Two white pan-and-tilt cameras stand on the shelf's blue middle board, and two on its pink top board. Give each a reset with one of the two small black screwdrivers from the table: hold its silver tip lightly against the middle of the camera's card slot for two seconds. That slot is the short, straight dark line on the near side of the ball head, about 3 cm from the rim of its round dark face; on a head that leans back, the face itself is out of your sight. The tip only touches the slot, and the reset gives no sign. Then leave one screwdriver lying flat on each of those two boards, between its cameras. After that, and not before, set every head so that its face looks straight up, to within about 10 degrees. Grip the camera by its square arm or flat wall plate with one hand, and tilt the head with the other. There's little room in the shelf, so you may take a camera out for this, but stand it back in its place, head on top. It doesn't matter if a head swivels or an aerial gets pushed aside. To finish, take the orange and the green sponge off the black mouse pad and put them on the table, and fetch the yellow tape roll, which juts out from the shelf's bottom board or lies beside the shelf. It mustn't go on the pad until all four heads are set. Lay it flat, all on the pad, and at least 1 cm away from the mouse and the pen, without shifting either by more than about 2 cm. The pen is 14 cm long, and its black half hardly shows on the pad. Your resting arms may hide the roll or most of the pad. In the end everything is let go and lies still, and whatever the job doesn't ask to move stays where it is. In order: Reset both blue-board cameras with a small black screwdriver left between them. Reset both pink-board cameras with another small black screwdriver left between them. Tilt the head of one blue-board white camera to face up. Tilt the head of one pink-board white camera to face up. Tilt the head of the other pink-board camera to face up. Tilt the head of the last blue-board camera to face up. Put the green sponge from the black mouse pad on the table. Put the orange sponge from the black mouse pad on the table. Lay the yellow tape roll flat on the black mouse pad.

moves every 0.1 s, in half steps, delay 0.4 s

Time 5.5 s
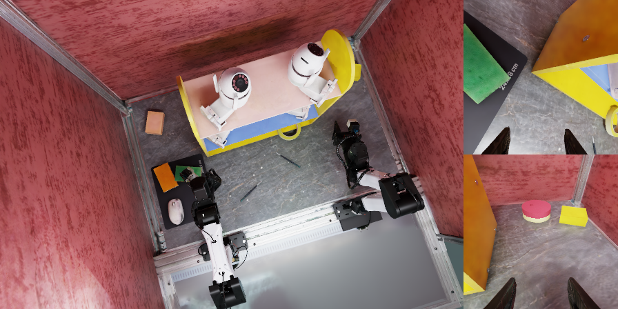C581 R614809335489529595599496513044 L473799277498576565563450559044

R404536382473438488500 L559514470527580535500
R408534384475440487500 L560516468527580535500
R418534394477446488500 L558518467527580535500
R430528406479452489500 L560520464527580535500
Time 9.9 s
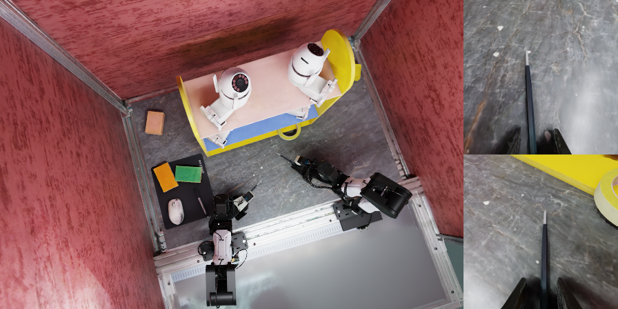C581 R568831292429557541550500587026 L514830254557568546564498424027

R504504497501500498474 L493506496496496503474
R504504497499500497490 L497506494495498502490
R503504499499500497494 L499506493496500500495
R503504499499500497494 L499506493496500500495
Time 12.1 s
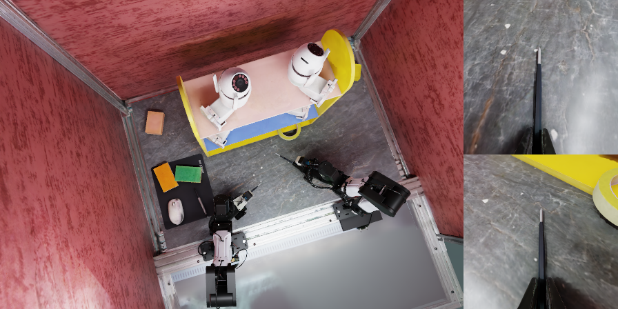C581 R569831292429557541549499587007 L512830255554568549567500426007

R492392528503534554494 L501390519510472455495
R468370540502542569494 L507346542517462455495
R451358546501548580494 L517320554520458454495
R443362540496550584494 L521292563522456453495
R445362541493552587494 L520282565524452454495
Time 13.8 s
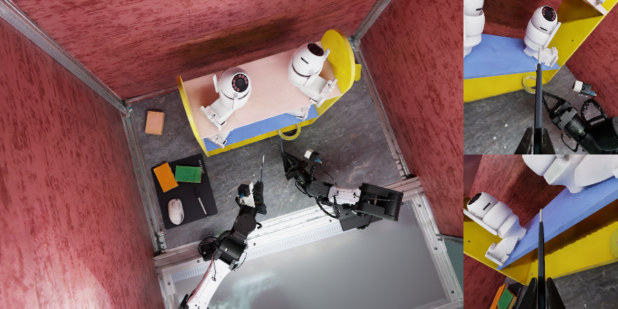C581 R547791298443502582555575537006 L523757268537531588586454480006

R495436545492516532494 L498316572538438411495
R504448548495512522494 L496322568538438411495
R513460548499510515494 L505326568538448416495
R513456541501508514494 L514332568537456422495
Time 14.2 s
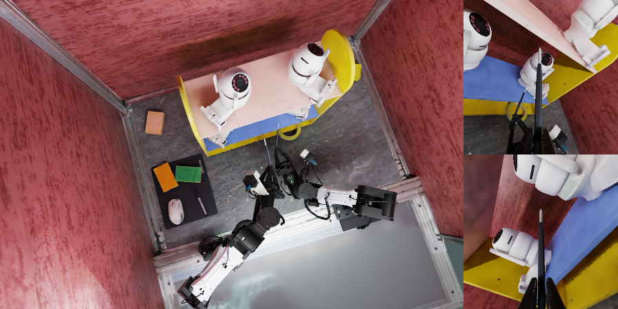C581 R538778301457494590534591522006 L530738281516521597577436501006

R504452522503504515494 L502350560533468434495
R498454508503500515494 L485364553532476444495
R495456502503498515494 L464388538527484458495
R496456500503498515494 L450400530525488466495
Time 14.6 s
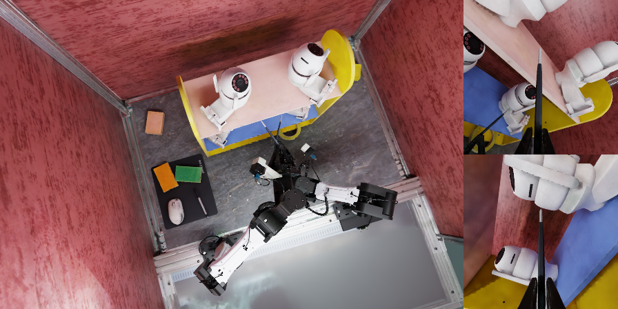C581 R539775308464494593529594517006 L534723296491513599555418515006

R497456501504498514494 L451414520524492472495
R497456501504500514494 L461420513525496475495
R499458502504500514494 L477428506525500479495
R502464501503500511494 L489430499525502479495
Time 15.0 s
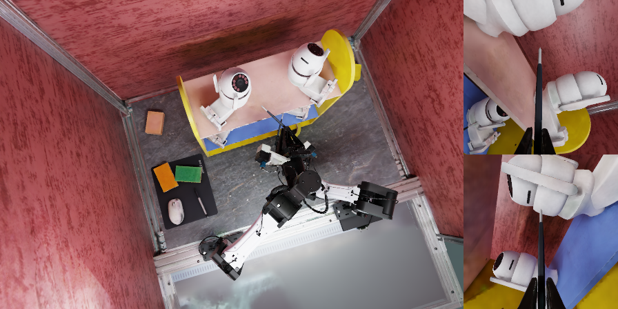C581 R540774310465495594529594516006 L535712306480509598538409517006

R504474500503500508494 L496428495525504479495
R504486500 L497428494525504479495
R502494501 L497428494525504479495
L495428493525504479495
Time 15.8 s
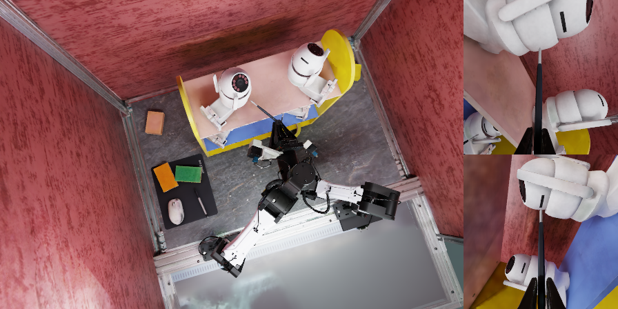C581 R540769310466491593523596518006 L529709309476509597534408517006

L496478498510500494495
L498488499506500497495
L496496498
hold
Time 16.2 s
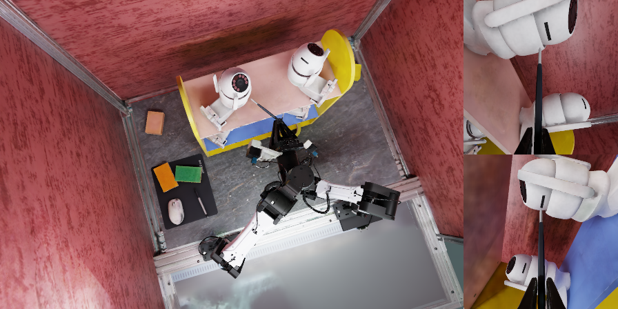C581 R540768310465491593523596518006 L529704309477504597529405511006

L497504496
L497506496
L499506497
L498504499
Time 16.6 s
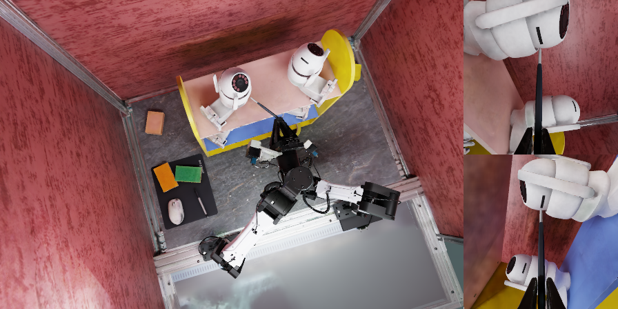C581 R540768310465491593523596518006 L529701309477501597526404507006

hold
hold
L500504500
L500504500
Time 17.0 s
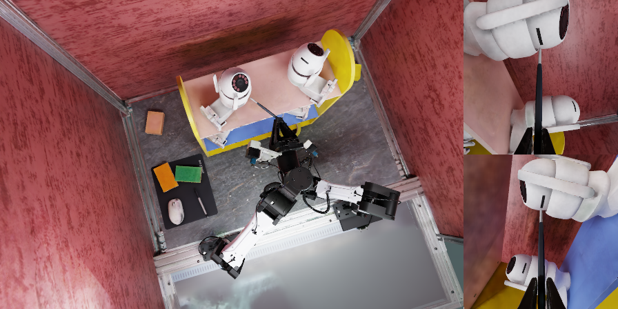C581 R540768310465491593523596518006 L529701309477501597526404507006

hold
hold
hold
R497502505 L496500503
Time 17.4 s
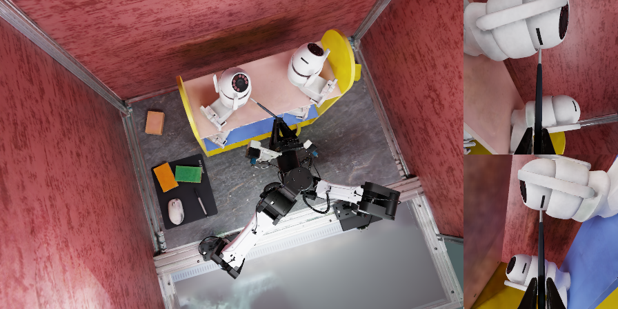C581 R540768310465491593523596518006 L529701309477501597527404507006

R496500512500504500494 L493500505500498500495
R497500514 L490498506
R494504515 L489496508500496500495
R495512518499504497494 L491496509
R493514517 L491494509500496500495
R493512512 L496494507
R495510506 L500494504
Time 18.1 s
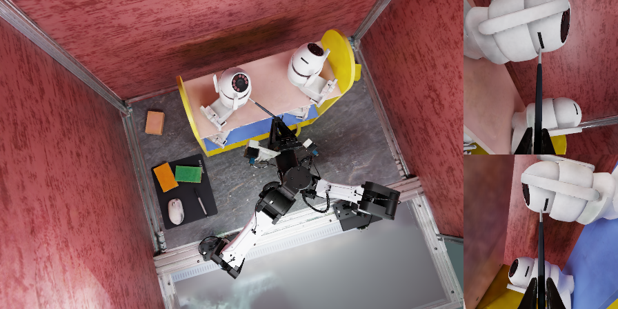C581 R539767311467490594521596518006 L527701309476501597527404507006

R495512502 L503496506
R495512502 L503496506
R495512502 L506496505
R495510502 L503496506
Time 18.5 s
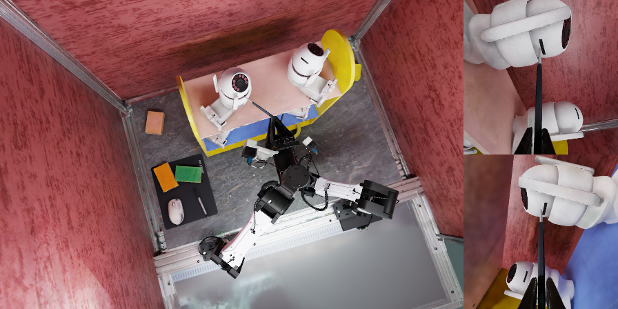C581 R539767314468489594522596518006 L525701310475501597527404508006

R497506501 L505498507
R497504501 L507504508
L505508507
L503506504
hold
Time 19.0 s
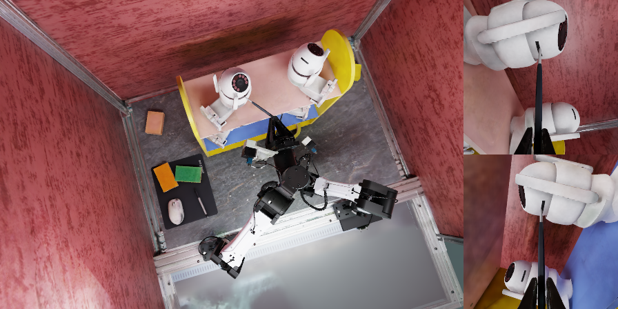C581 R539768314468490594522596518006 L525700310475500597526404507006

hold
hold
R501502503500502500494 L499498502
R499502506 L497498505
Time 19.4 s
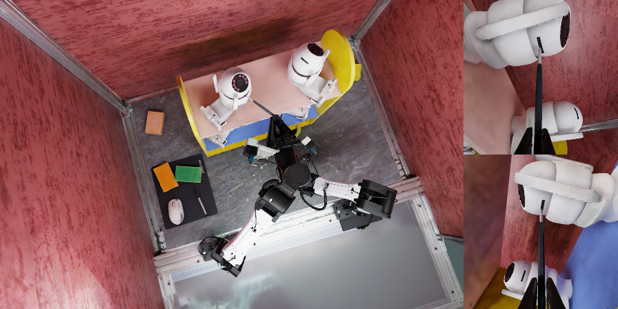C581 R539768314468490594522596518006 L526701311475501597527404508006

R500500509500504500494 L495498506501498498495
R502498510 L495498509
R503496508 L498500508
R503498504 L499502506
L500502504
L500502504
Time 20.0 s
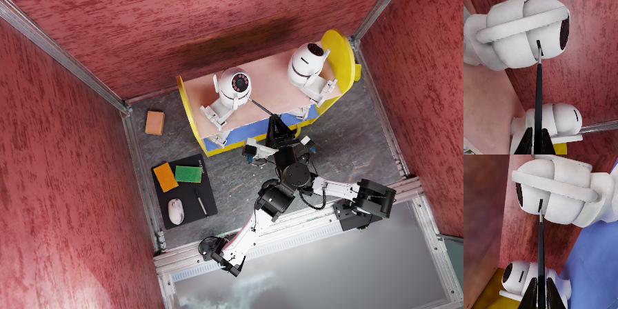C581 R538769315468490594523596517006 L525700311474501597526404508006

L498502504
L498502504
hold
hold
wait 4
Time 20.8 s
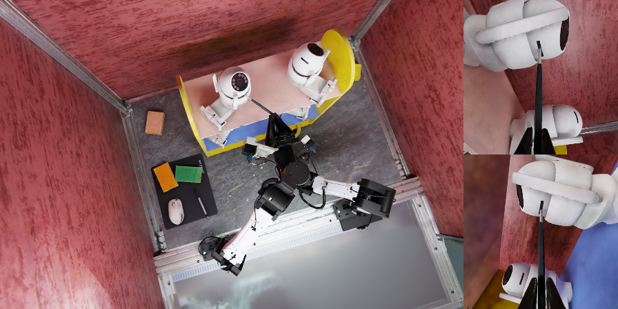C581 R538768316469490595523596517006 L525700312473501596526404508006

R501500503
R499498506500502500494
R499498506
R500500504
R503500504
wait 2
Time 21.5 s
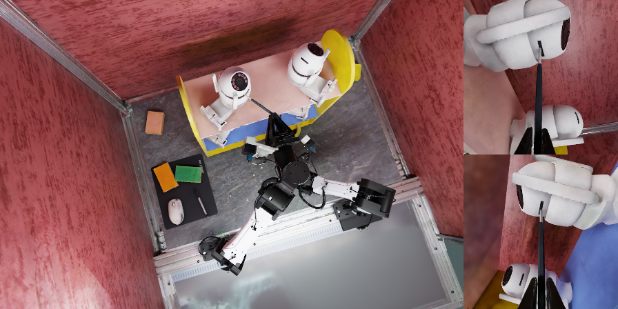C581 R538768316470490595523596517006 L525700312473501596526404508006

R503500504
hold
hold
hold
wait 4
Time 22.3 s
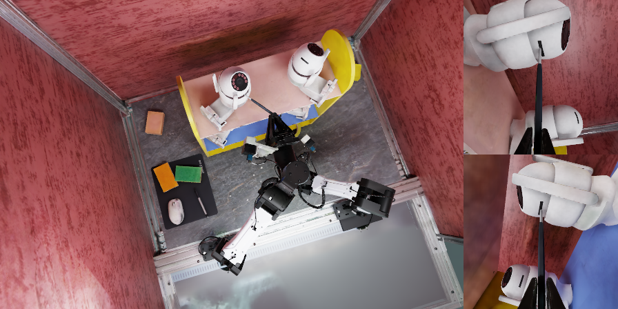C581 R538768316470490595523596517006 L525700312473501596526404508006

hold
hold
hold
hold
hold
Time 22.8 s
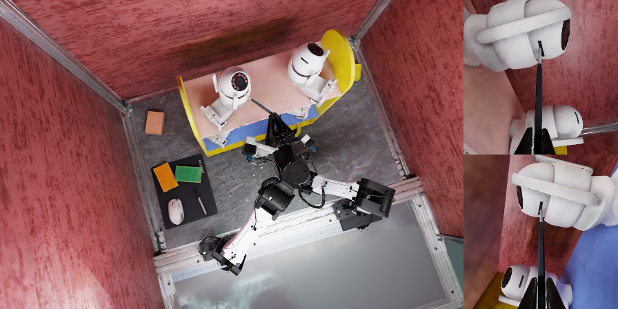C581 R538768316470490595523596517006 L525700312473501596526404508006

hold
hold
hold
hold
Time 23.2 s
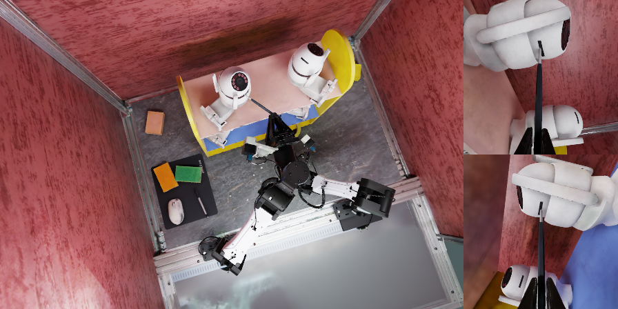C581 R538768316470490595523596517006 L525700312473501596526404508006

hold
hold
hold
hold
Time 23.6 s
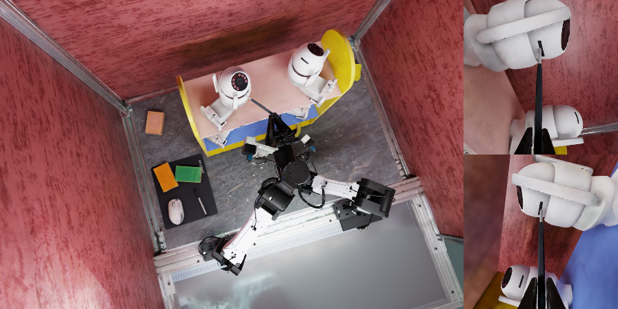C581 R538768316470490595523596517006 L525700312473501596526404508006

hold
hold
hold
hold
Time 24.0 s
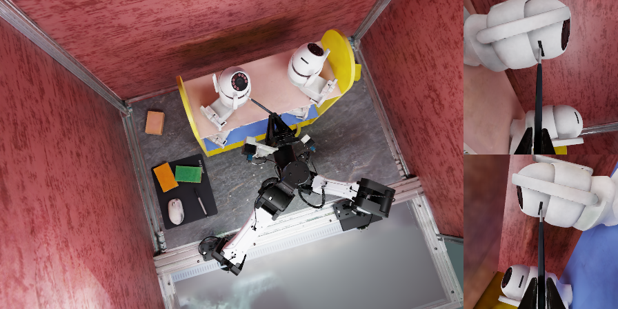C581 R538768316470490595523596517006 L525700312473501596526404508006

hold
hold
L499502486500496500495
L496502473503494499495
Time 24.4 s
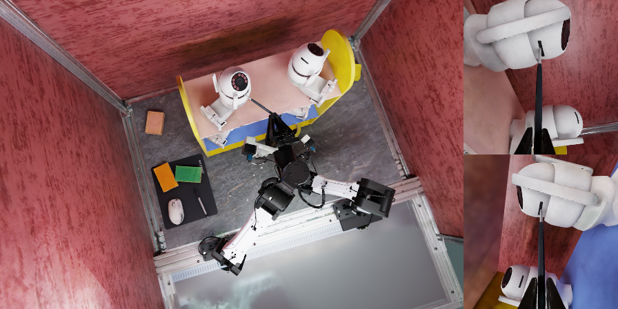C581 R538768316470490595523596517006 L525700312473501596526404508006

R508500489499502502494 L513498455507492495495
R517502477501504503494 L526492437512490490495
R512510456500508500494 L525502409515490488495
R507508440500510500494 L510522390516490486495
R502488420500510500494 L468548377514486487495
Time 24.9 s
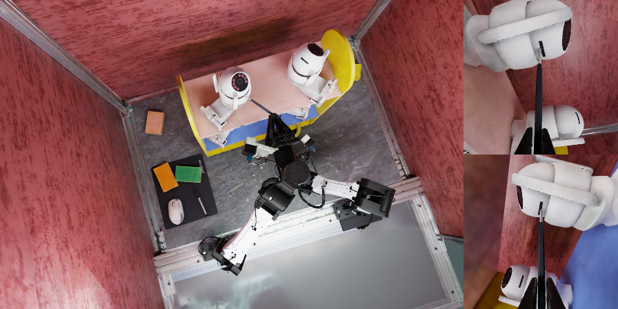C581 R538768316470490595523596517006 L525702311472501596526404509006

R503470409500508500494 L436552373516484486495
R520424415501510507494 L412552375517482484495
R538382423501512514494 L409552377519482481495
R556346437500514521494 L420556390521488477495
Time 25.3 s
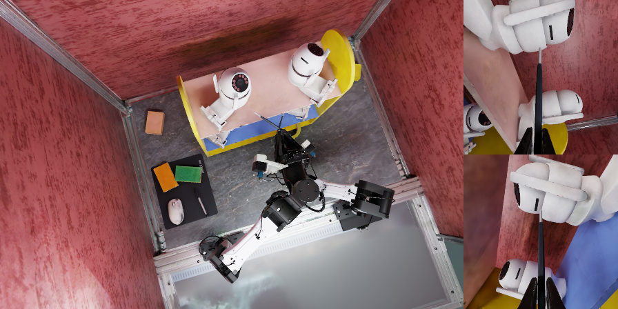C581 R539771310471491595525595517006 L532707299472499596525403506006

R561332444501512523494 L431564403519492476495
R562330447500512521494 L457578436519494476495
R562338447500510518494 L476588465518496478495
R551346446499506515494 L506598510515496485495
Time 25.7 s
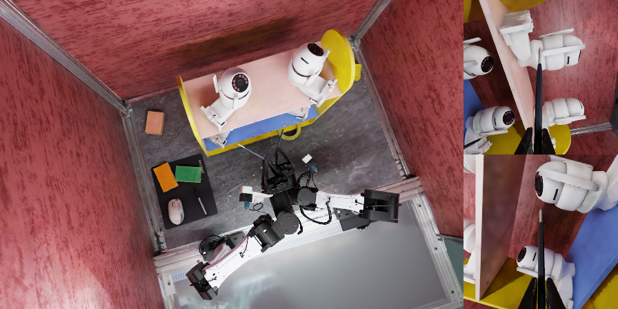C581 R539761297471489595522596518006 L521718280466494594519402501006

R545352445499504515494 L527602539511496492495
R522354458498500517494 L549590575509494496495
R502358470499496520494 L558584596510494498495
R481368506497496523494 L565572609511498497495
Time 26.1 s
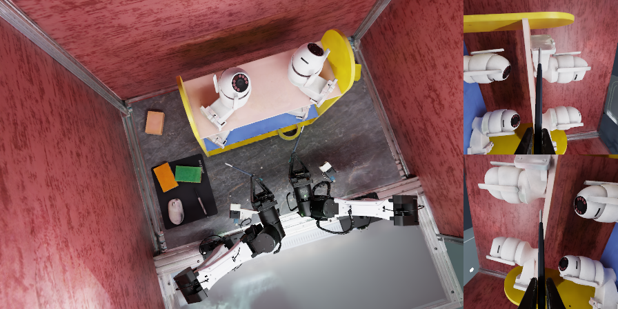C581 R548734288476484596507598519006 L514731270462490592509401492006

R457386530498496521494 L565548609516500491495
R432412564500498518494 L568540611517502489495
R419426589500500518494 L571548610514502491495
R414446595501498514494 L564548602512504495495
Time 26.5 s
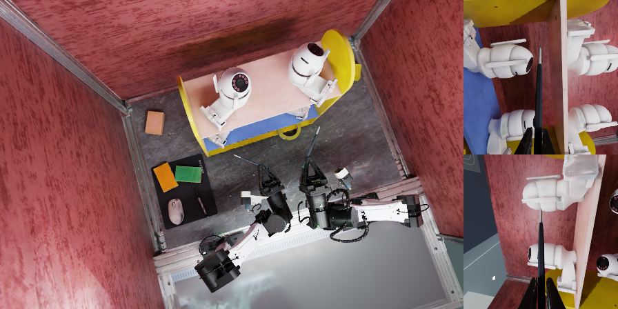C581 R552708282479480596489598518006 L522751283456490589514401496006

R411458591501496512494 L556544591509506496495
R417472576500492509494 L529528574508506497495
R423478565501490507494 L505514564508506497495
R435482559501490507494 L483502545504506500495
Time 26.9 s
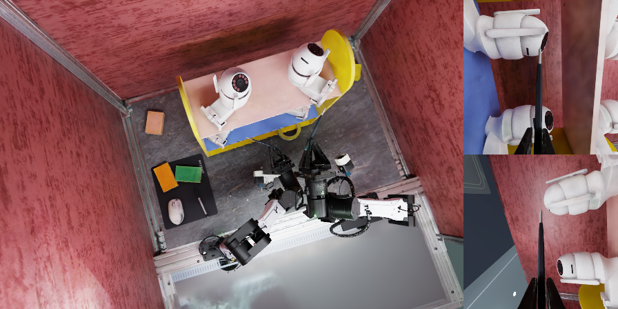C581 R548690294488479597472594517006 L533761302452488587511401493006

R445482557503492508494 L475498534
R459492553502494505494 L478498520500506504495
R467500546502494501494 L480494512501506503495
R477508535499494497494 L489492503501506503495
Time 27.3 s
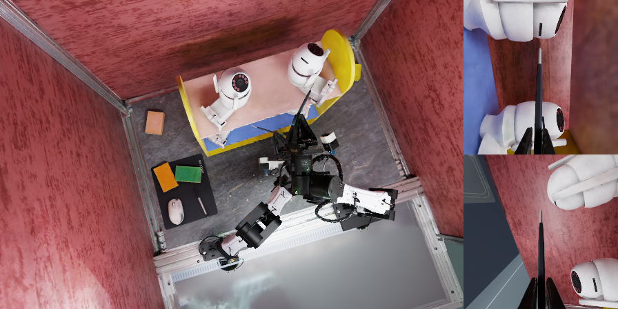C581 R539683308493477597464591518006 L536766314450486586509401489006

R484506530499494497494 L496492500499506502495
R484506517501494498494 L500492496499506502495
R485504508501494498494 L501492494498506504495
R482506500502494496494 L501490494501506503495
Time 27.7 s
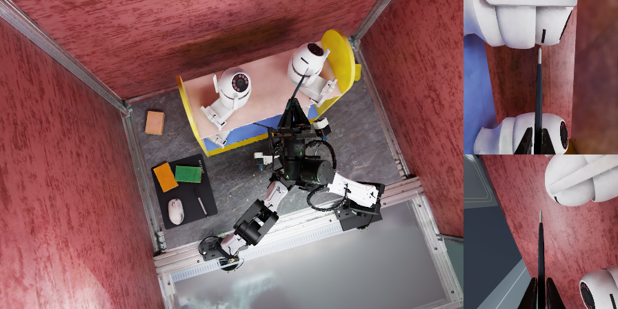C581 R535681317495476597459589520006 L531766318449486585509401489006

R480506499500494496494 L499488493501506503495
R480506499500494496494 L500490496
R483506498499494497494 L502494496
R485504499
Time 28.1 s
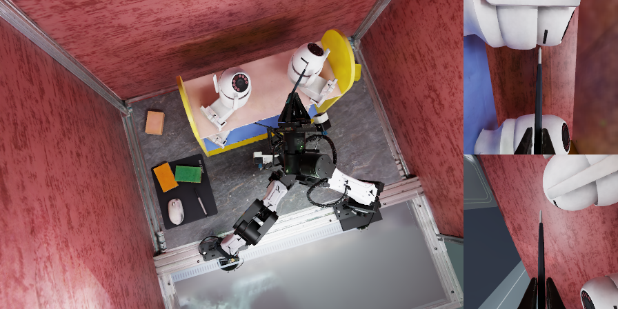C581 R536681320495476597459589520006 L531767319450486585509401489006

R490500497 L500506500
R496498498
hold
hold
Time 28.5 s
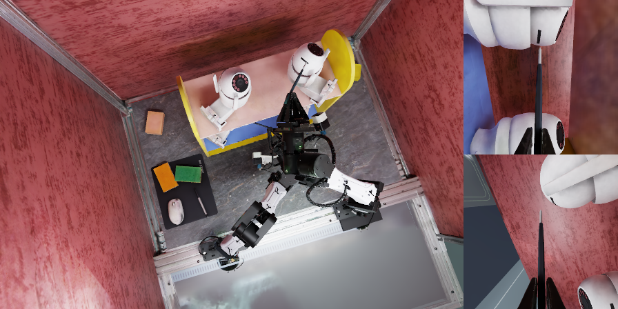C581 R534681320493476597459589519006 L531765318451485586509401488006

hold
R503498499
R503498499
R503498499
